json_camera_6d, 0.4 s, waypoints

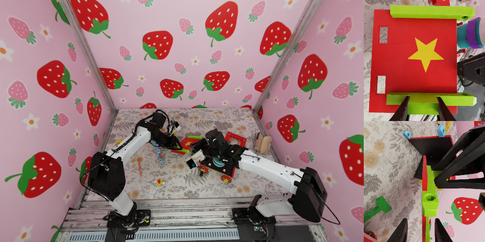R 59 144 780, -62 4 78, -45 -84 -31, 34. L -20 143 794, 69 48 54, 64 -4 -77, 32. Camera 863, 1 -67 -74
{"right": {"position": [0.059, 0.144, 0.780], "rotation": [-0.642, 0.545, -0.539, -0.449, -0.838, -0.312], "gripper": 0.034}, "left": {"position": [-0.020, 0.143, 0.794], "rotation": [0.350, -0.874, 0.336, 0.635, -0.042, -0.771], "gripper": 0.032}}

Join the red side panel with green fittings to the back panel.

{"right": {"position": [0.042, 0.142, 0.800], "rotation": [-0.649, 0.542, -0.533, -0.438, -0.840, -0.321], "gripper": 0.035}, "left": {"position": [-0.020, 0.143, 0.793], "rotation": [0.350, -0.873, 0.338, 0.636, -0.044, -0.770], "gripper": 0.000}}
